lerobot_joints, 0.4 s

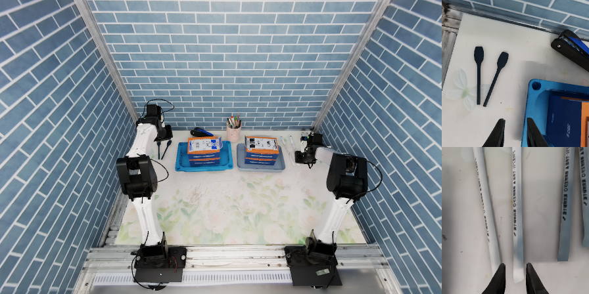R joints -12 119 78 -20 -5 -7, 481 -397 36, 49 -3 -87, -7 -100 0, 22. L joints 6 121 113 -50 3 -8, 535 347 176, 53 0 -85, 18 -98 12, 22. Camera -131 69 876, 64 -1 -76, -1 -100 1
{"right_j1.pos": -11.8, "right_j2.pos": 118.7, "right_j3.pos": 78.3, "right_j4.pos": -20.3, "right_j5.pos": -4.7, "right_j6.pos": -7.3, "right_grip.pos": 24, "left_j1.pos": 6.0, "left_j2.pos": 121.3, "left_j3.pos": 113.5, "left_j4.pos": -49.9, "left_j5.pos": 3.2, "left_j6.pos": -7.6, "left_grip.pos": 24}

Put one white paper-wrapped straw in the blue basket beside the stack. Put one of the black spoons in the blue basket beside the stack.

{"right_j1.pos": -11.8, "right_j2.pos": 118.7, "right_j3.pos": 78.3, "right_j4.pos": -20.3, "right_j5.pos": -4.7, "right_j6.pos": -7.3, "right_grip.pos": 23, "left_j1.pos": 10.4, "left_j2.pos": 124.5, "left_j3.pos": 106.3, "left_j4.pos": -40.7, "left_j5.pos": 1.6, "left_j6.pos": -2.1, "left_grip.pos": 23}
